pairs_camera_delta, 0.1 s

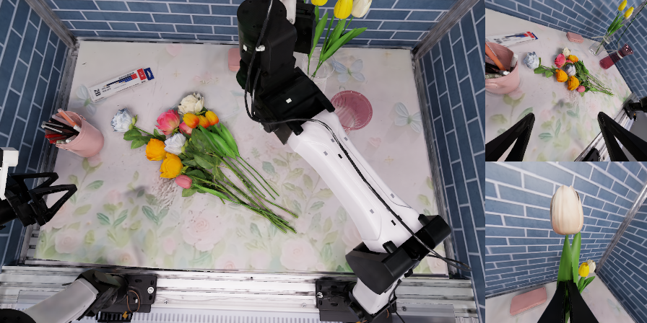R 94 -278 441, 41 -86 31, 90 31 -31, 4. L -389 47 557, 61 -41 68, 79 23 -57, 92. Camera 747, 1 -26 -96

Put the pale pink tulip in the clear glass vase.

R: position x=+43 y=-28 z=-54 rotation rx=+12.2 ry=+2.0 rz=+6.8 grip=-4 | L: position x=+0 y=+0 z=+0
